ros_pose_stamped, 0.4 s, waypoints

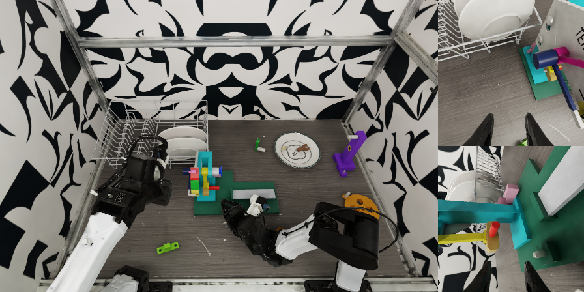R 258 36 81, 82 48 -31, -18 -29 -94, 35. L 262 233 211, 62 -17 -77, -26 -97 0, 33. Camera -125 73 887, 63 -2 -78, -1 -100 1
right_pose: {position: {x: 0.2580, y: 0.0356, z: 0.0806}, orientation: {x: -0.732, y: 0.344, z: -0.333, w: 0.484}}
right_gripper: {position: 0.0354}
left_pose: {position: {x: 0.2624, y: 0.2328, z: 0.2114}, orientation: {x: 0.932, y: -0.123, z: 0.337, w: 0.046}}
left_gripper: {position: 0.0333}

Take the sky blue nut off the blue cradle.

right_pose: {position: {x: 0.2501, y: 0.0227, z: 0.0816}, orientation: {x: -0.799, y: 0.290, z: -0.293, w: 0.438}}
right_gripper: {position: 0.0385}
left_pose: {position: {x: 0.2621, y: 0.2332, z: 0.2117}, orientation: {x: 0.931, y: -0.121, z: 0.342, w: 0.047}}
left_gripper: {position: 0.0332}
